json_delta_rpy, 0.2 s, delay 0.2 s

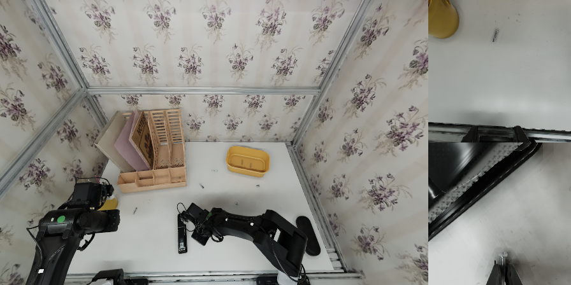R 196 14 15, 12 23 -97, 86 -51 -1, 3. L 181 314 211, 33 3 -94, 7 -100 -1, 28. Camera -63 -26 883, 68 -3 -73, -2 -100 2

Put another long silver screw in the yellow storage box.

{"right": {"position": {"x": -0.3, "y": -1.0, "z": -1.2}, "rotation": {"roll": -0.1, "pitch": 0.3, "yaw": -0.1}, "grip": 0.00}, "left": {"grip": 0.31}}
